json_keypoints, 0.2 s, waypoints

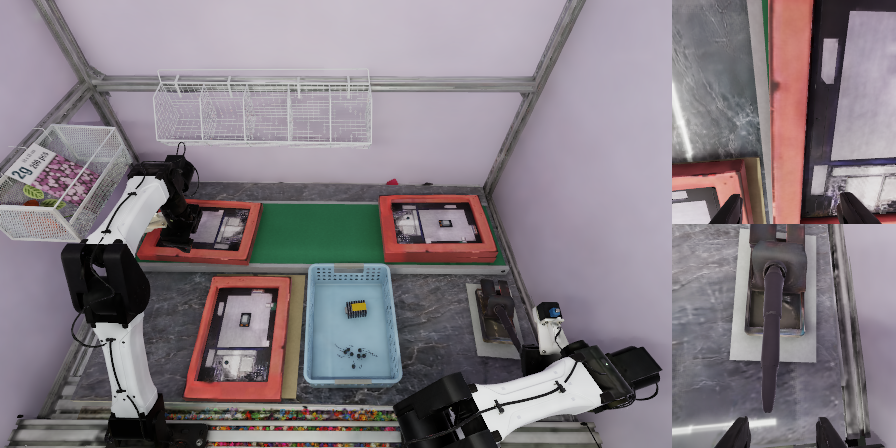R 139 -469 150, 57 -12 -82, -5 -99 11, 35. L 437 317 129, 8 9 -99, 100 -5 7, 56. Camera -108 -61 873, 63 0 -78, 0 -100 1
{"right": {"points": [70.9, -454.4, 247.5, 140.3, -441.2, 146.7, 137.3, -496.1, 152.6]}, "left": {"points": [428.0, 306.1, 247.8, 475.5, 315.3, 131.5, 399.4, 319.0, 125.8]}}

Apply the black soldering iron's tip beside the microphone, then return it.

{"right": {"points": [70.2, -451.3, 248.6, 143.8, -435.2, 151.0, 142.3, -491.3, 157.0]}, "left": {"points": [429.0, 306.4, 247.3, 475.8, 315.0, 130.5, 398.7, 318.7, 125.5]}}
